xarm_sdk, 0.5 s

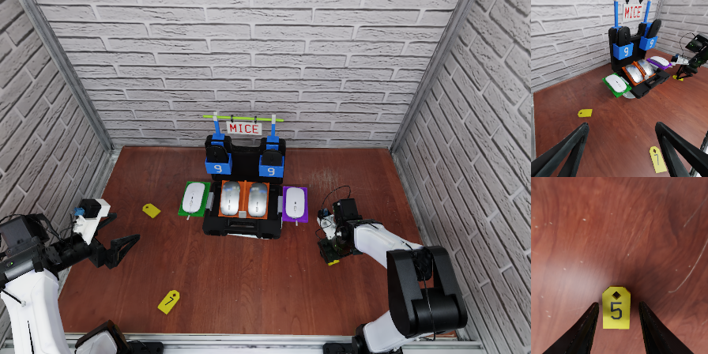R 290 -259 21, 25 10 -96, 37 -93 0, 52. L 239 292 244, 72 -57 -40, -62 -78 0, 91. Camera -119 -43 881, 63 -1 -77, 0 -100 2
right.set_servo_cartesian([289.7, -258.9, 20.6, 180.0, -15.8, 21.6])
right.set_gripper_position(483)
left.set_servo_cartesian([239.0, 291.9, 244.5, -179.5, -66.2, -39.1])
left.set_gripper_position(839)

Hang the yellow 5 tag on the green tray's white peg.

right.set_servo_cartesian([284.2, -259.5, 13.6, 180.1, -14.8, 21.2])
right.set_gripper_position(477)
left.set_servo_cartesian([239.0, 291.9, 244.4, -179.6, -66.2, -39.0])
left.set_gripper_position(846)
